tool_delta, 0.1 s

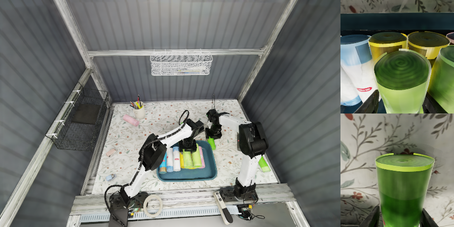R 291 881 495, -1 100 0, 100 1 1, 53. L 105 829 365, 1 99 -17, 100 0 4, 51. Camera 908, 0 77 63, 100 0 0

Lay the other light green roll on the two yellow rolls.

R500500500500500500457 L495498469500502500501
